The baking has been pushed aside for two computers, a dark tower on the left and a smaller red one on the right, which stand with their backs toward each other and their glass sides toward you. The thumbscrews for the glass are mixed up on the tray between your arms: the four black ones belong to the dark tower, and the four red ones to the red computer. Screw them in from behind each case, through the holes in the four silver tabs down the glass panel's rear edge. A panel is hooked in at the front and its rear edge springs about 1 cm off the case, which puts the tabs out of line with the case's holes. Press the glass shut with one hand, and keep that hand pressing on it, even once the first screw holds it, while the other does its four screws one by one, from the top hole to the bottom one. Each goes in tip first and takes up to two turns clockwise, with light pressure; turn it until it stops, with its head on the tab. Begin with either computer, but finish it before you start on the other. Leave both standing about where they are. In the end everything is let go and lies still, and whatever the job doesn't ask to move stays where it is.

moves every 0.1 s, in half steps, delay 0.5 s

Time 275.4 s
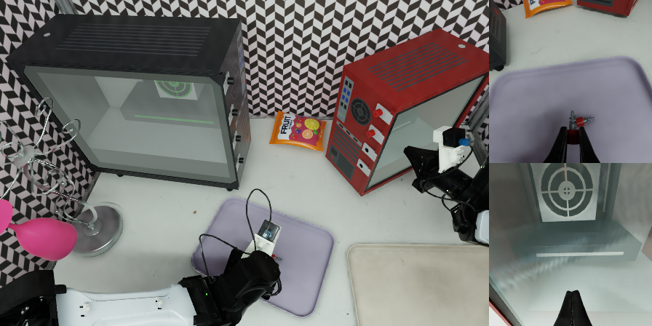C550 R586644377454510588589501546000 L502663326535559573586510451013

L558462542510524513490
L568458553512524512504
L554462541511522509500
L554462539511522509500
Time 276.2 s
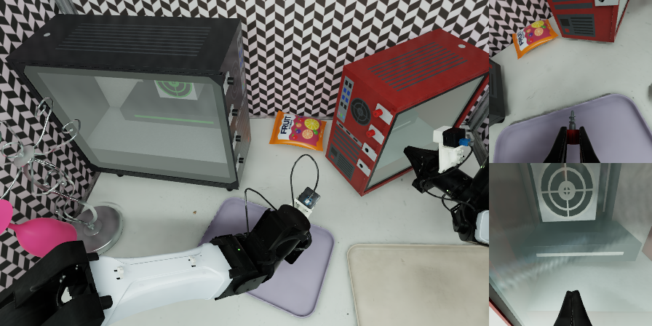C550 R586644377454510588589501546000 L517653340538557572576525440013

L556464541512524510490
L568458553512524512490
L556464541511520509504
L556464539512522510500
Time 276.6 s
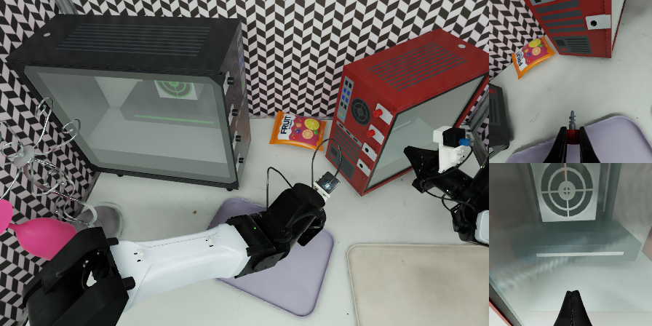C550 R586644377454510588589501546000 L525649348541556572570532436013

L558466538512524514490
L561466544514524512490
L556470539516526514504
L548478528514526514500
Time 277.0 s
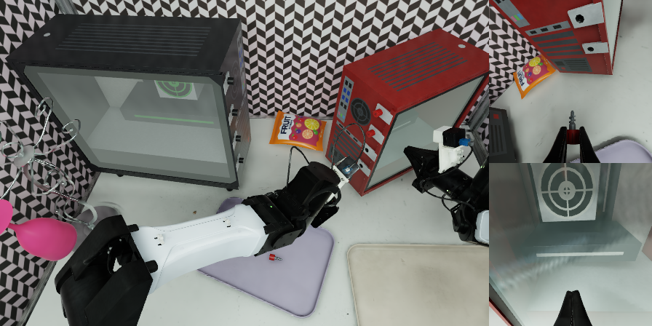C550 R586644377454510588589501546000 L534644355543554572563539433013

L546482524514526512490
L537482517511522509490
L532484514513520508504
L530482512513520508500
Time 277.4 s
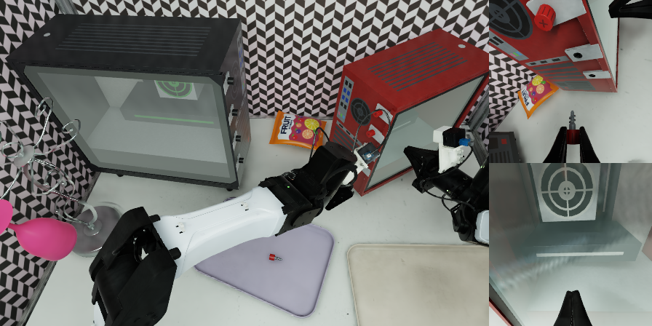C550 R586644377454510588589501546000 L542640362546553572555546431013

L532480512515520506490
L530480512513520506490
L523480509510518503504
L525480509508514499500
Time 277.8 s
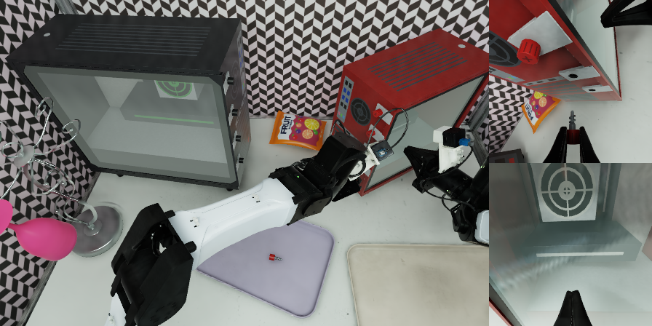C550 R586644377454510588589501546000 L547640365548552570546554429013

L526480511506510497490
L528480512505508495490
L523482507503508495504
L514484502504508497500
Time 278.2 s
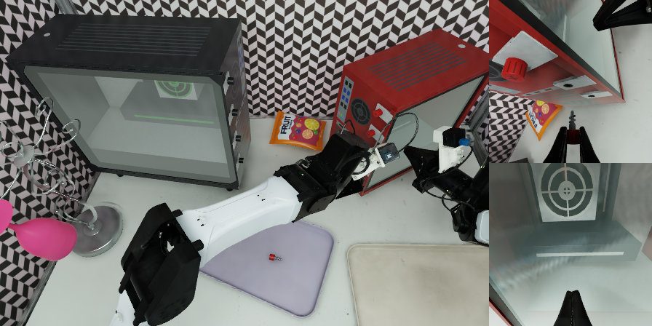C550 R586644377454510588589501546000 L550640367549552570538559429013

L512482502504508497490
L514480502503508495490
L514478502503508495504
L512482502503506495500
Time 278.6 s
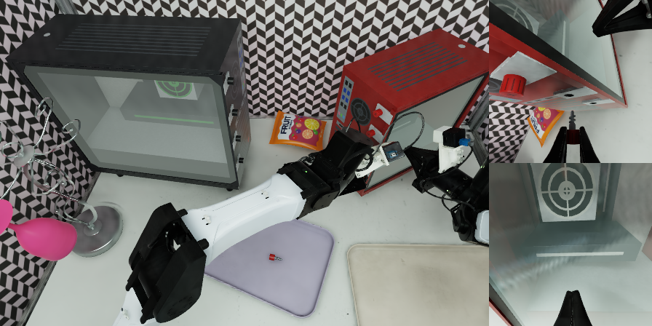C550 R586644377454510588589501546000 L552640368550551570536560429013

L506488503503504495490
L504498501
L502498502502500498504
hold
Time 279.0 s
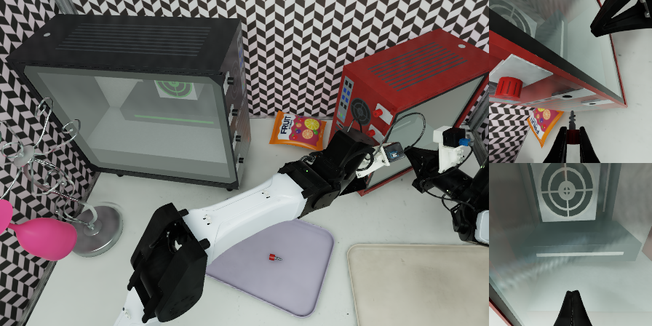C550 R586644377454510588589501546000 L553640368551551569535561429013

L500502500500500500490
hold
L498504500500500500504
L500504500
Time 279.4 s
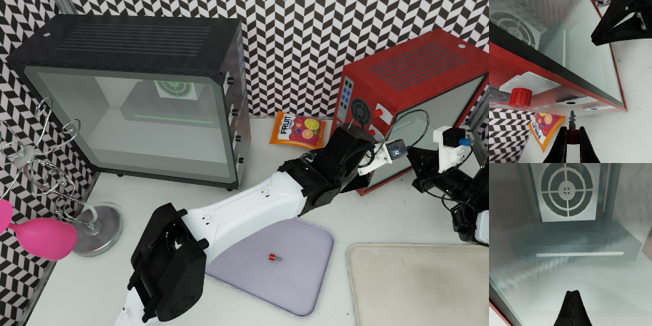C550 R586644377454510588589501546000 L554638368553550568535561429013

L498504500500500500490
L498506500
L498508498498500502504
L498508498
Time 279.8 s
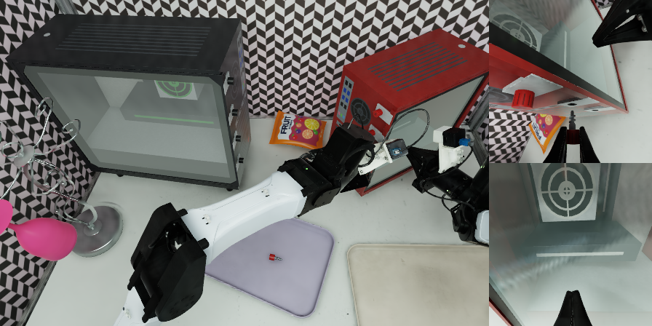C550 R586644377454510588589501546000 L554637368554549569535561429013

L498508498498500502490
L500508500
L502510502498500502504
L505508503
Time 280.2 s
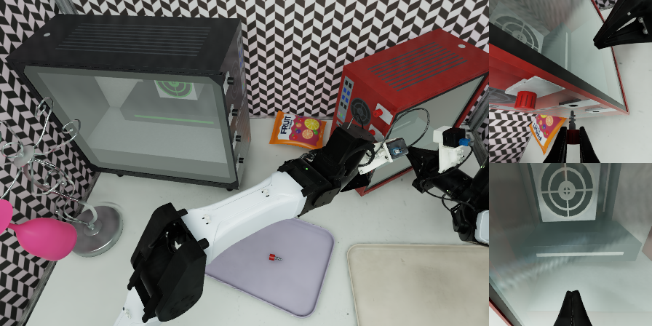C550 R586644377454510588589501546000 L554637369554548569535561429013

L506506503498500502490
L507498505
L507486505502500498504
L507476505
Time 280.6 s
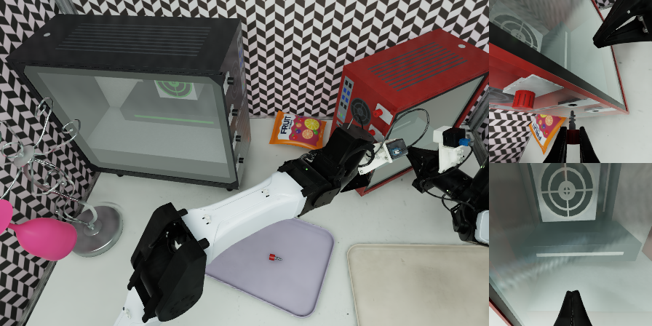C550 R586644377454510588589501546000 L554637369554549569535561429013

L507472505503500495490
L507472505
L507472505503500495504
L505476503
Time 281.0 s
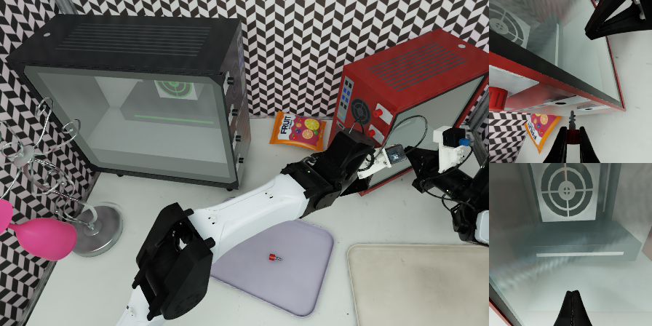C550 R586644377454510588589501546000 L555642369552552568533561428013

L504480501502500498490
L502490502
L500496500500500500504
hold
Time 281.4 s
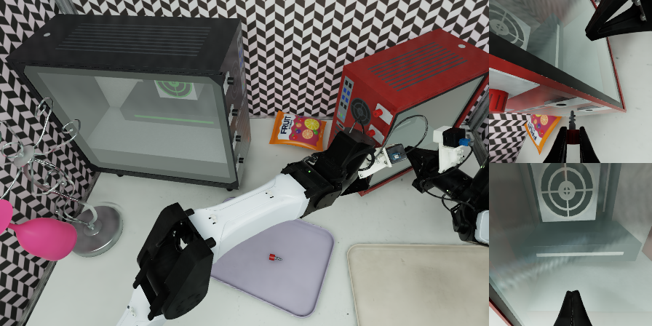C550 R586644377454510588589501546000 L555641369553551568534561428013

L498506498
L498506498498500502490
L498506498
L500504500498500500504
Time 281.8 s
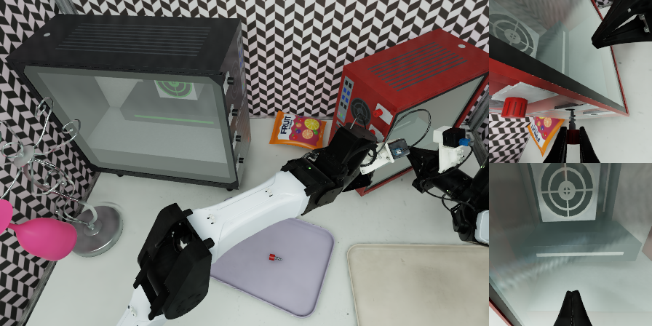C550 R586644377454510588589501546000 L556638369554549569535561429013

hold
hold
L500500500500500500490
hold
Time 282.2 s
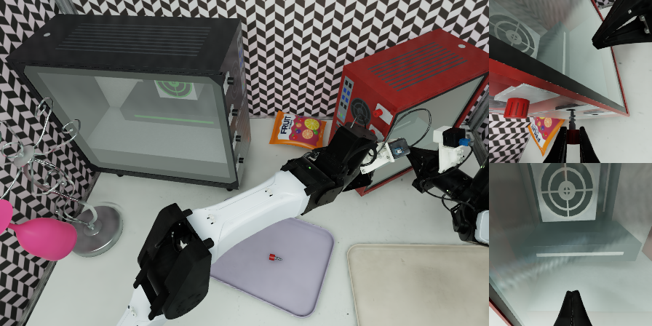C550 R586644377454510588589501546000 L556638369553550568535561429013

L500496502502500500504
hold
L500496502
L503494504502500498490
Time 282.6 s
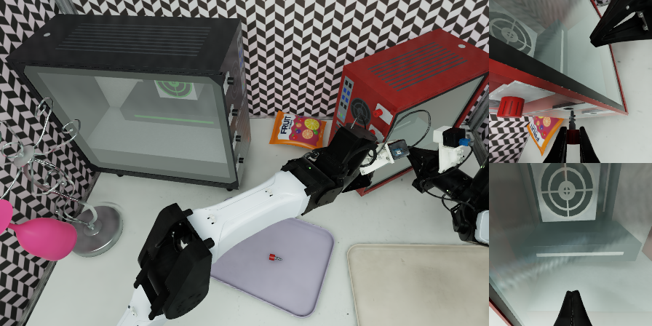C550 R586644377454510588589501546000 L555639369553551568534561428013

L503494504
L503494504502500498504
L503494504
L504494501502500498490
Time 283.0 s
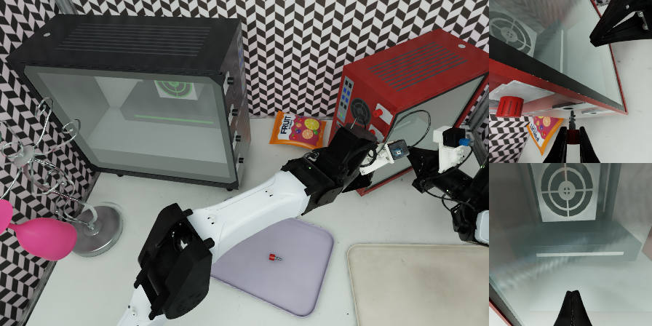C550 R586644377454510588589501546000 L555639369553551568534561428013

L504494501
L504494499500500498504
L502496500
L502498500500500500490
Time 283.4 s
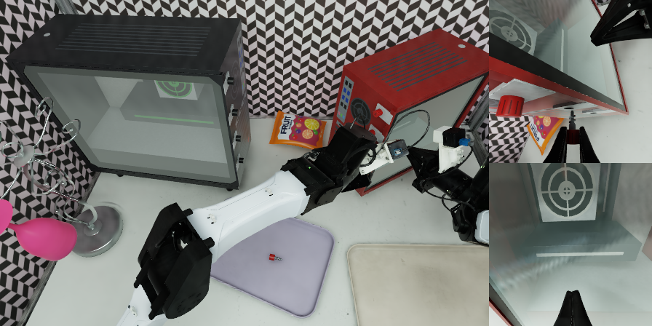C550 R586644377454510588589501546000 L555639370553551568534561428013

hold
L500502498500500500504
hold
hold
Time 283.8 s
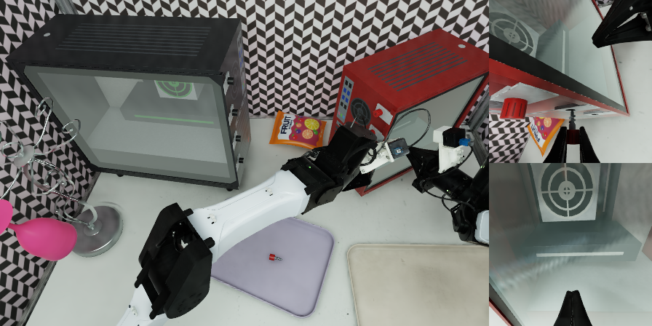C550 R586644377454510588589501546000 L556638370553550568534561429013

L500502500500500502490
L502502500
L502502502500500502504
L504502501
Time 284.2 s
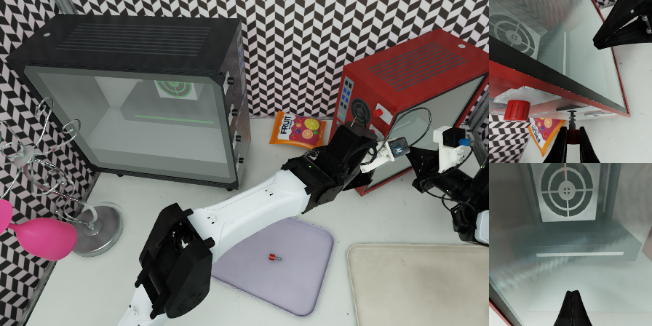C550 R586644377454510588589501546000 L556638370553550568535561429013

L505500503
L504500501500500500490
L502502502
L502502502498498502504
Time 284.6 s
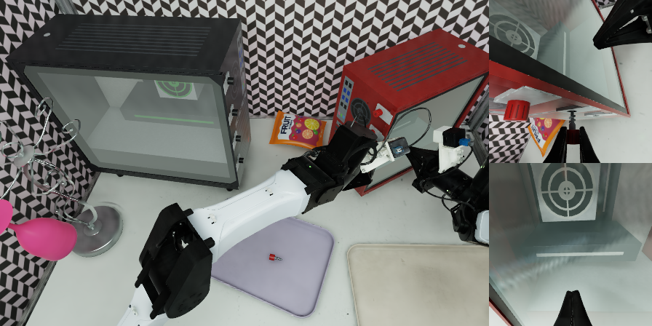C550 R586644377454510588589501546000 L556638370554550568535561429013

L505500503
L503502504
L500502502500500502490
hold
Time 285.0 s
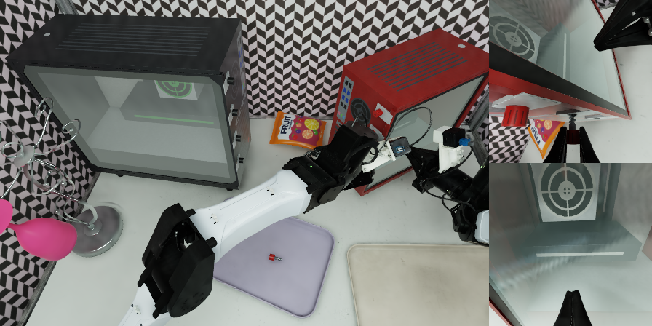C550 R586644377454510588589501546000 L557638371554549569535561429013

L498500500500500500504
L500498498
L504500499
L508502499500500502490
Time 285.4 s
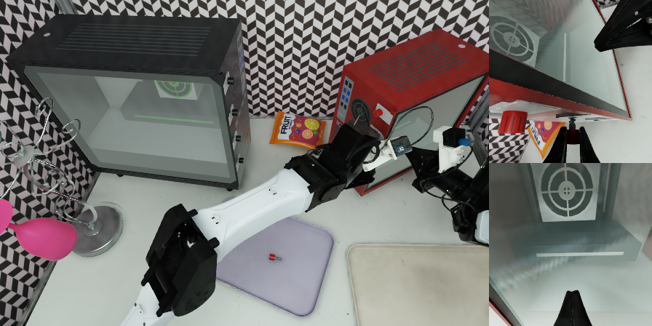C550 R586644377454510588589501546000 L557639371553550569535561429013

L511502505
L513502506498498502504
L510502503
L504502499498500502490
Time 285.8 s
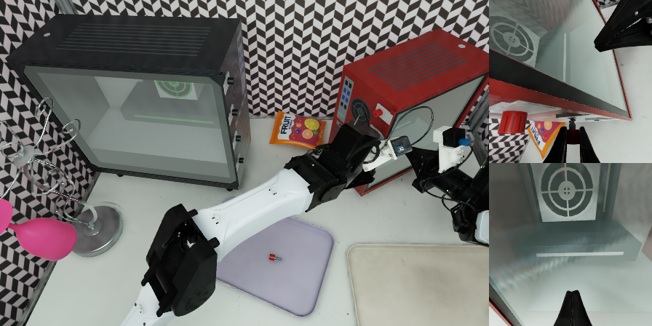C550 R586644377454510588589501546000 L557639371553550569535561429013

hold
L504502499500500498504
hold
hold
